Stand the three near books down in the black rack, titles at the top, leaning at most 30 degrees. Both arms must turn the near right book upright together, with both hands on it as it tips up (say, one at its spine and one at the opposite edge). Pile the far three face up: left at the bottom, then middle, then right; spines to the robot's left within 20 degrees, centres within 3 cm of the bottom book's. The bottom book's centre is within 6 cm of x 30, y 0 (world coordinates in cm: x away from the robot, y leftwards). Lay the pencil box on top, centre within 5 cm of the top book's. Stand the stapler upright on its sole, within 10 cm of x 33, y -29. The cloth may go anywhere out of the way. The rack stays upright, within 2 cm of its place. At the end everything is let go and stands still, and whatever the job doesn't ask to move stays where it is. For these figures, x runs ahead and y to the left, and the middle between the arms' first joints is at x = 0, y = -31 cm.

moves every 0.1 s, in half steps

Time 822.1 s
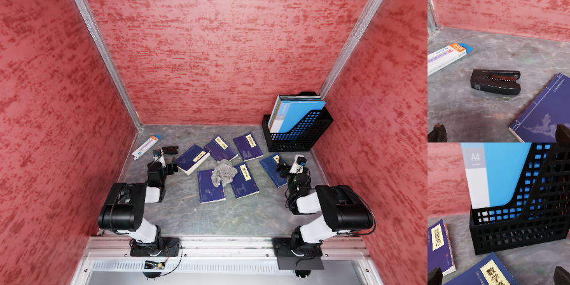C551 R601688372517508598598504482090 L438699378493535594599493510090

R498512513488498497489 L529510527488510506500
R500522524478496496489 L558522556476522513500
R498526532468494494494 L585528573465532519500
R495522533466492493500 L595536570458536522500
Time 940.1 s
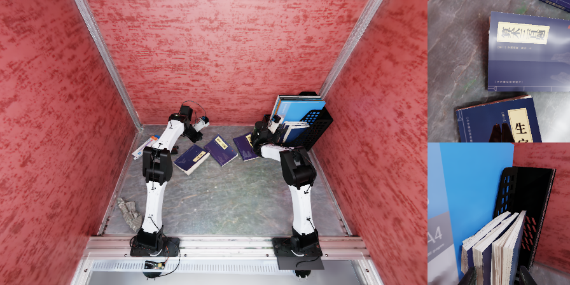C551 R598673413588499547547493412032 L485697412542586529564494423000

R443414447508440506500 L495572562489470519500
R468398456507436503500 L493576557491468520500
R481394460500434500500 L492580549491468520500
R488422459487436490500 L492556523491478514500
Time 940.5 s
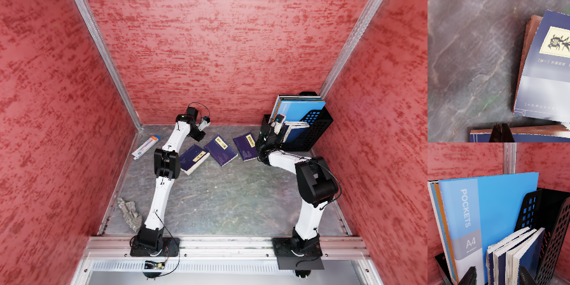C551 R591657406567498574574499433032 L485709423531590532574498433000

R492450461474436481500 L493530506493486510500
R498490457460438472500 L491510487492492507500
R500514453452440466500 L495498496498496504500
R504544444445442463500
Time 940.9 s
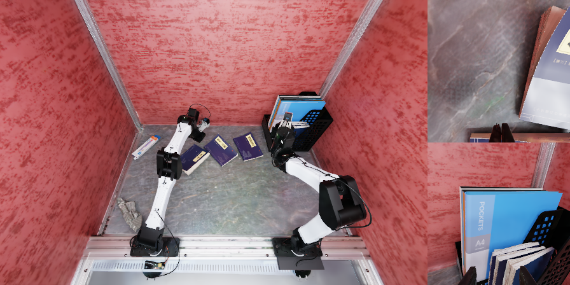C551 R592651400541504591590484460032 L484712423527591530577498436000

R507564439441442461500
R510588427436444463500 L501496498
R513602417430444465500 L501496498
R512616400428446470500 L503496499
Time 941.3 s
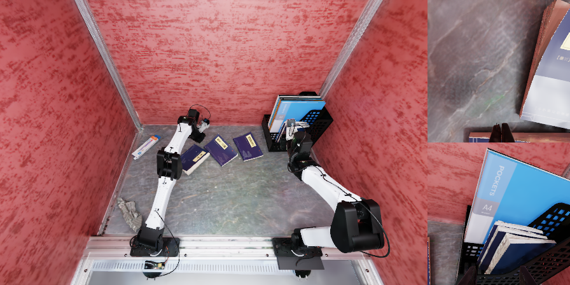C551 R596658391518525595593463492032 L484713422526592529577498437000

R512624386427446477500 L504490502
R508630371427448485500 L503484504
R503630362430448493500 L502484505
R492622353434452504500 L500486504
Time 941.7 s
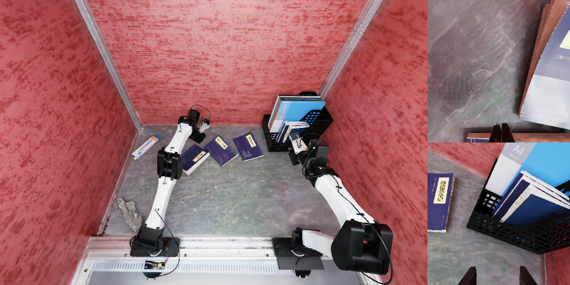C551 R601672375500552585589460524032 L484713422526592529577498437000

R484614346437454512500 L500486504
R471596342443456522500 L500486504
R465582340446460530500 L501488503
R452564340453464538500 L501488503
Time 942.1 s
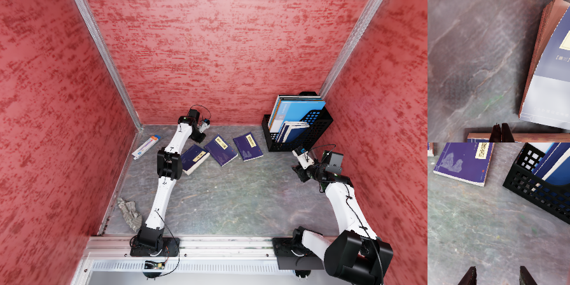C551 R601682356481570569586478546032 L484713422526592529577498437000

R441548344458468547500 L501488503
R443534382469476536500 L500494500
R452528420477482525500
R462522449485486513500
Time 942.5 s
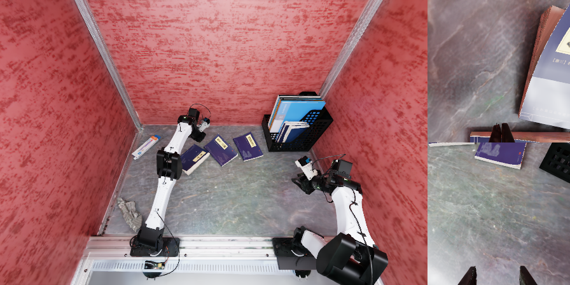C551 R597684343465573558584497555032 L484711422527591531577499437000

R473520463489492508500
R481518469491494505500 L498504499
R484516473492496503500 L499506497
R489514477494498504500 L499504497
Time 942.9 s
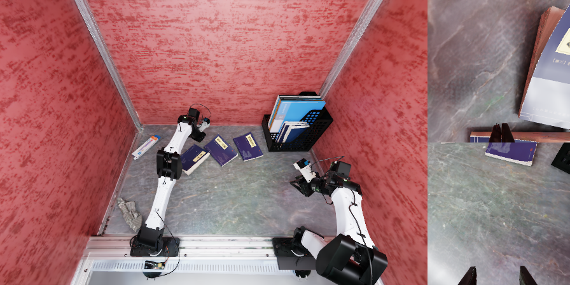C551 R595686340461574555582500557032 L484711422526592530577499437000

R492510485 L498504499
R496506494
hold
hold
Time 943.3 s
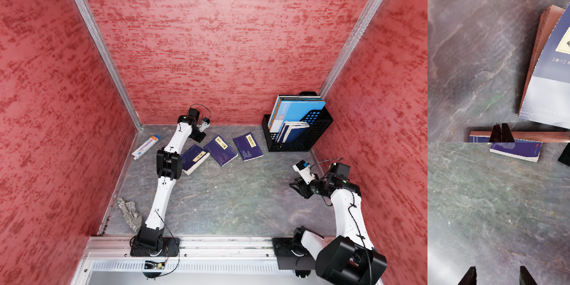C551 R594687338460574554582502558032 L484711422527591531577499437000

hold
L500504500
L499508497
L499512497
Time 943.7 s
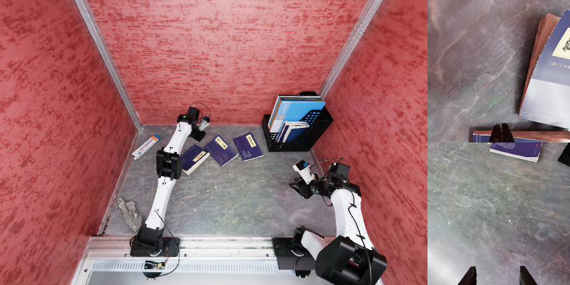C551 R594687338460574554582502558032 L484709423527591532577500437000

L498520495
L500520496
L501536494
L502552492
L499560493497502501500
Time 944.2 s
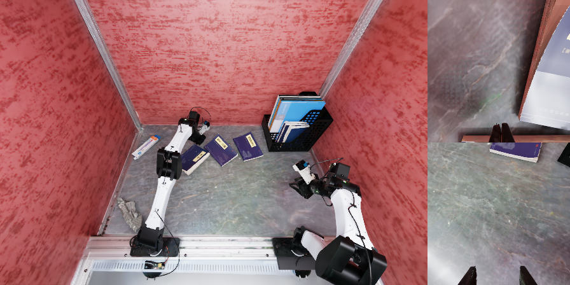C551 R594687338460574554582501558032 L484719420526593526577496437000

L504528506507502499500
L508498521517502497500
L504506515512502499500
L502514510506502501500
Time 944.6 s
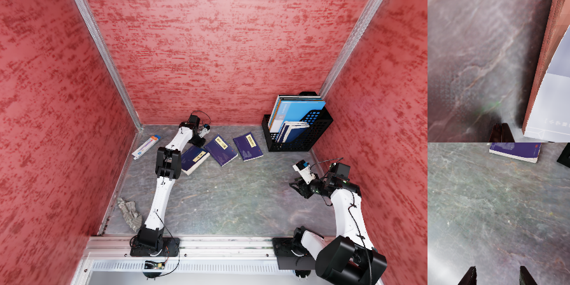C551 R594686339461574554582501558032 L484723421527592528577497436000

L500524504
L498524499
L496524494
L495522491
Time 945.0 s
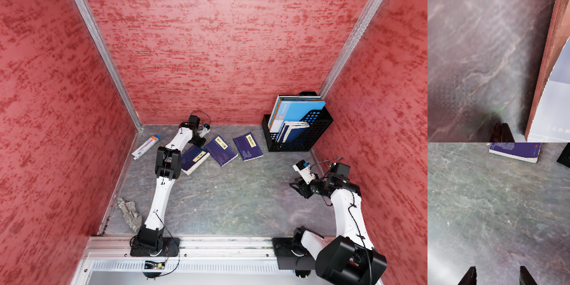C551 R594686339461574554582501558032 L485723422528591531577498436000

L493520488496500505500
L488520483494500504500
L485520480493500506500
L478520476495500506500
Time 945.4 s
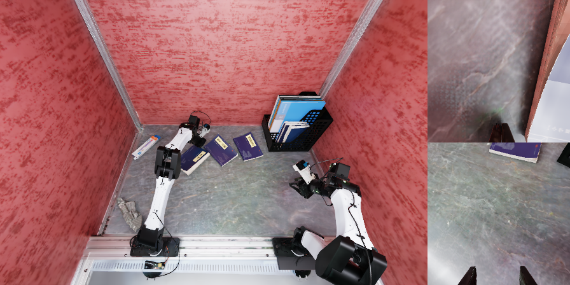C551 R594687339461574554582501558032 L485723422528591532577499436000

L473518472494500508500
L465526461489496510500
L454536452482492514500
L446536446477488516500
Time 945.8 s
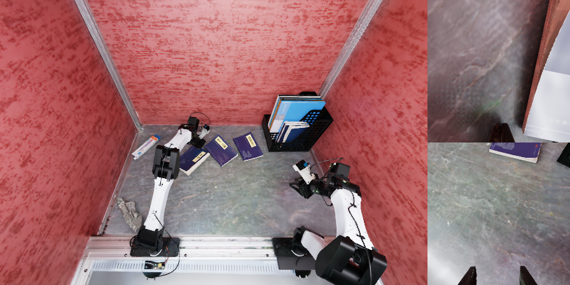C551 R594687339461574554582501558032 L484722420528590533577500436000

L439536438472486518500
L426536427466480521500
L413536417462476524500
L403536405457472526500
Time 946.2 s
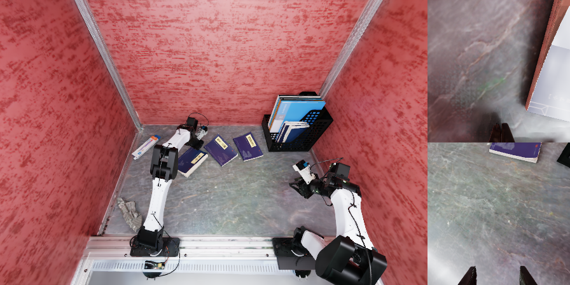C551 R594687339461574554582501558032 L479722416523593530580500440000

L399536399454472527500
L411534407458476524500
L427530417464482520500
L451520435472488513500
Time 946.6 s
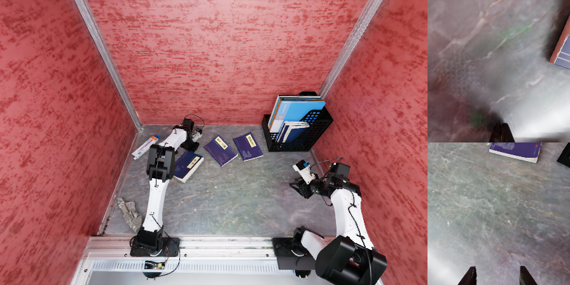C551 R594687339460574554582501558032 L471723409515596523585499447000

L468514447476492509500
L478504458479494508500
L482492463479494508500
L488464488486496507500
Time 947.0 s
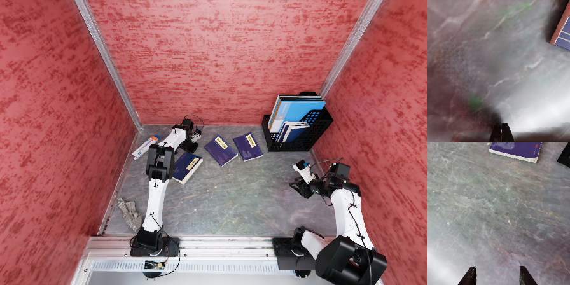C551 R594687339460574554582501558032 L470721406513598517585498448000

L498440519498496504500
L499456521
L496484505
L493514488491496505500
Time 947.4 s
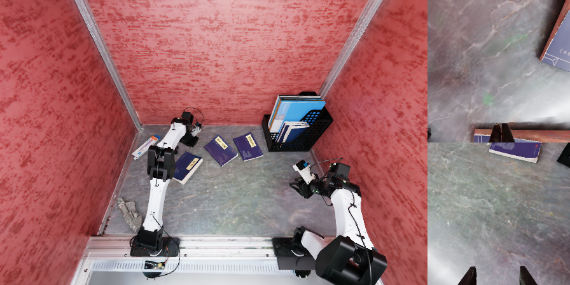C551 R594687339460574554582501558032 L471713410513597521585499448000

L491520487491498505500
L492516494494498504500
L493512497496498505500
L495510497
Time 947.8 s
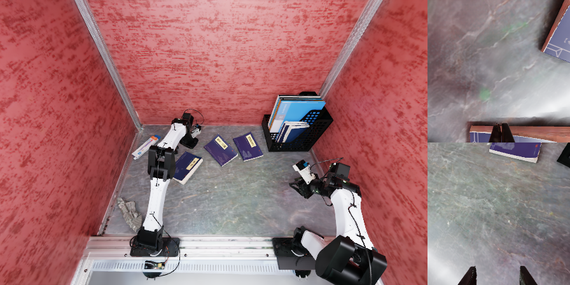C551 R594687339460574554582501558032 L470715409512598517586498448000

L496504500
hold
L501496503
L501496503
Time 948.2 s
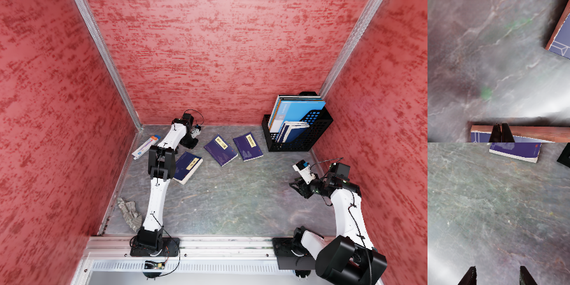C551 R594687339460574554582501558032 L470715409511598517586499449000

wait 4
L518484495504502497540
L534468489507506494540
L529470490506506496540
L526468492506506496531
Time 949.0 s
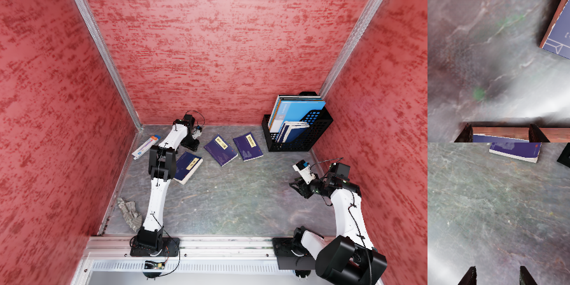C551 R594687339460574554582501558033 L472716407511598516585499448052

L517462501509504495524
L510462502509502495509
L507462503509500495500
L505462503509500495500
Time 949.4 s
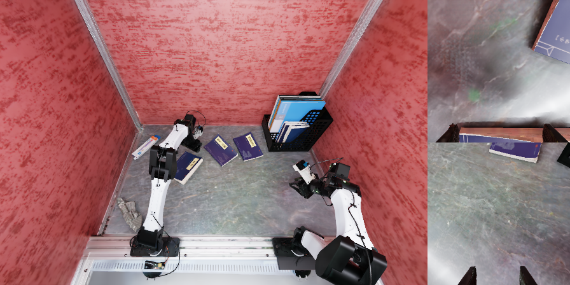C551 R594687339460574554582501558033 L473715407511598517585499447069

L505466503508500497500
L505480503
L504498500
L504510497
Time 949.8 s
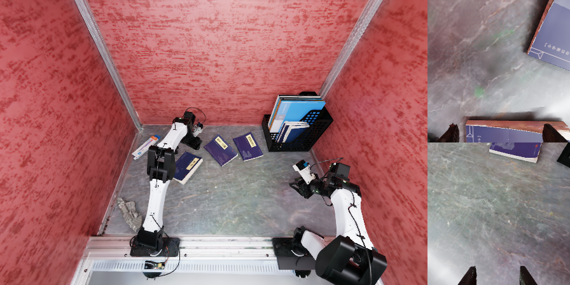C551 R594687339460574554582501558033 L473710408513597521585500447069

L502510496
L502508496
L502508496
L501508498
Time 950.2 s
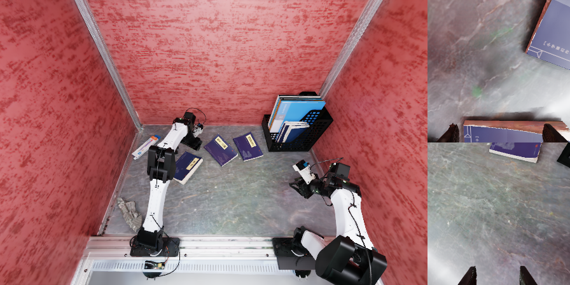C551 R594687339460574554582501558033 L473711407513597520585500447069

L500506500
L500504500
L498504499
L498504499
L497522501
L496538500
L496550500
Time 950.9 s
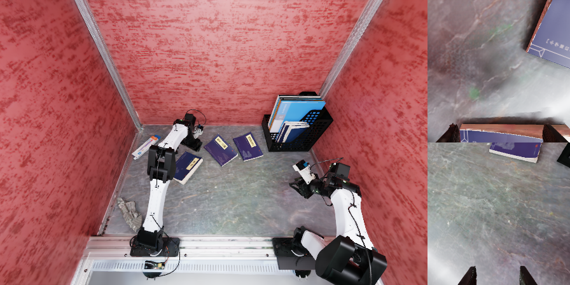C551 R594687339460574554582501558033 L473714407512597519585499447069

L495554502
L497548507
L499544511
L498538510503500499500
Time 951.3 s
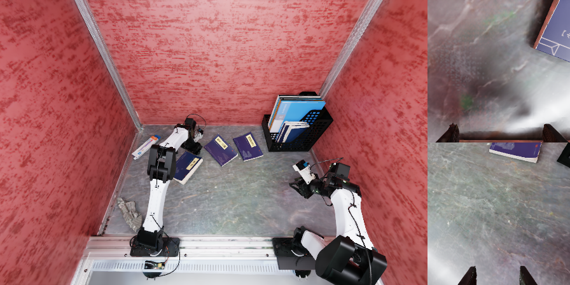C551 R594687339460574554582501558033 L473721406513597519585500447069

L497538505500500500500
L496536500
L495532497
L494526495
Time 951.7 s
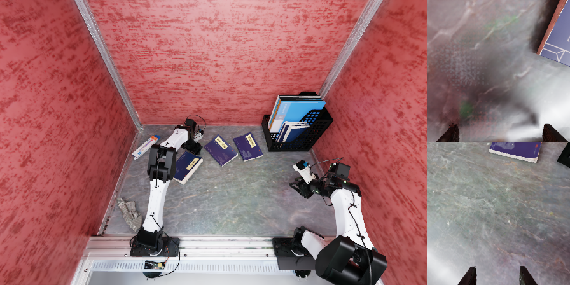C551 R594687339460574554582501558033 L473722407513597521585500447069

L493524492
L488522488
L485516484
L482512482
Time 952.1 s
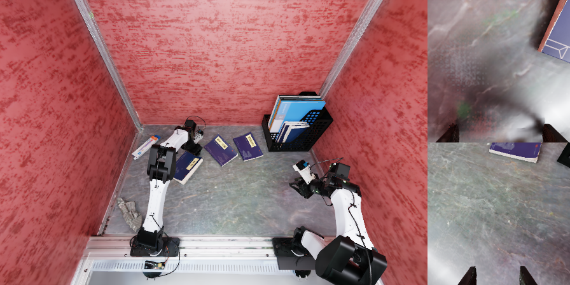C551 R594687339460574554582501558033 L473723406513597521585500447069

L477512478495498502500
L468516469491494505500
L458524462488488506500
L447524453483482508500
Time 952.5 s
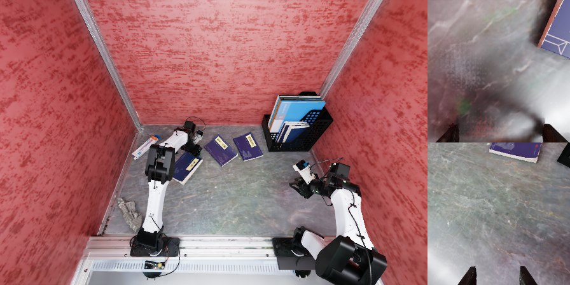C551 R594687339460574554582501558033 L472723405513596524585501448069

L437524446480476508500
L424522435475470510500
L414522424473464511500
L407522412470458512500
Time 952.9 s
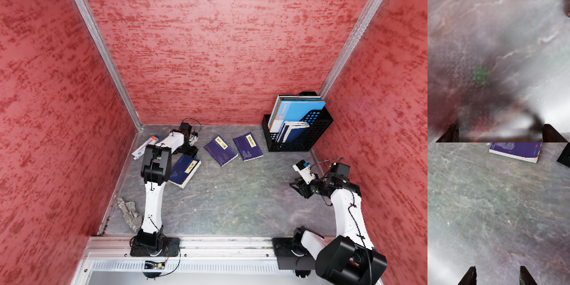C551 R594687339460574554582501558033 L466723401510597522591500458069

L406522400468454511500
L500500500500500500500
L500500500500500500500
L510500516503506499500
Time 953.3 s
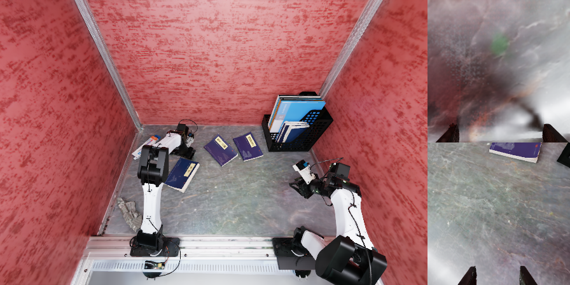C551 R594687339460574554582501558033 L463723398509598520593499463069

L504504511
L500506504
L498484504
L499460502
L497438501
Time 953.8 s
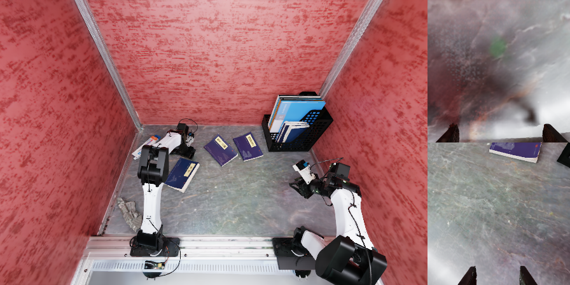C551 R594687339460574554582501558033 L463721398509598520593499463069

L497420501
L498432499
L496446498
L496464498
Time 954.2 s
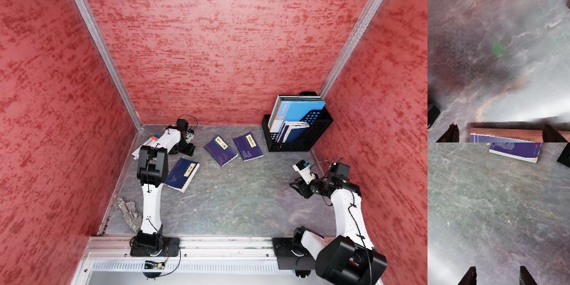C551 R594687339460574554582501558033 L463715398509598520593499463069

L496474498
L497476501
L498474504
L497476505
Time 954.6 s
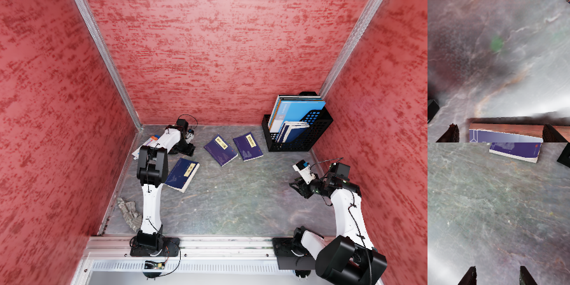C551 R594687339460574554582501558033 L463714398509598519593499463069

L499478506
L498488504
hold
L498504499
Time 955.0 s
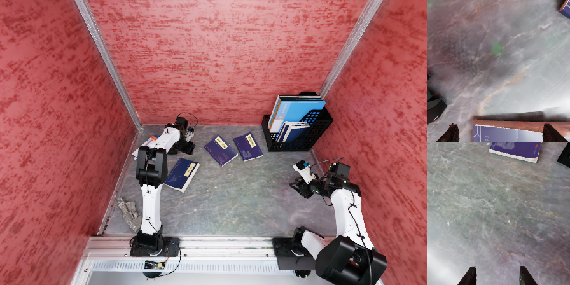C551 R594687339460574554582501558033 L463711399509597521592499462069

L498506499
L500506500
L500504500
L500504500
L500504500
L500504500
L500504500
L500504500
L508500497489502504500
L515494496480504508500
L517504492478504509500
L516528475473506511500
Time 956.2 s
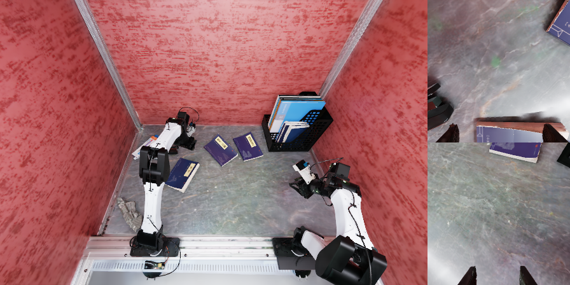C551 R594687339460574554582501558033 L466706402509598520592499460069

L509548458467504513500
L505548462469502514500
L499538473477502511500
L495528478485500508500
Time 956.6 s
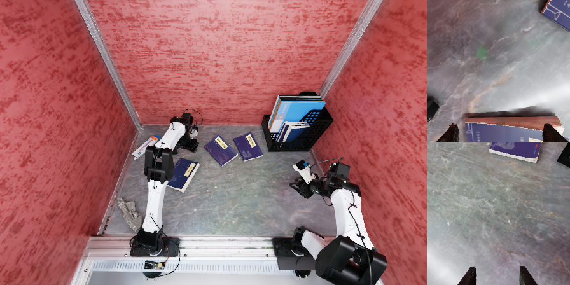C551 R594687339460574554582501558033 L468709399506599510591499458069

L493524481488500506500
L493524486490500506500
L494522488493500506500
L495522491493500506500
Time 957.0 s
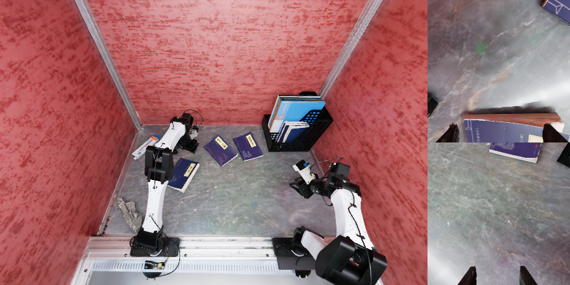C551 R594687339460574554582501558033 L467709398505599509591499458069

L497522492494500504500
L497520492494500504500
L499514493
L500508496
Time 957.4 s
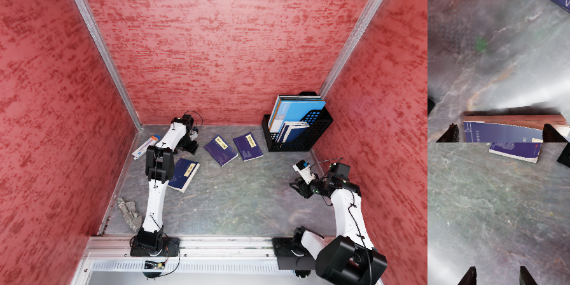C551 R594687339460574554582501558033 L467711398504600506591499458069

L502504496
hold
hold
hold
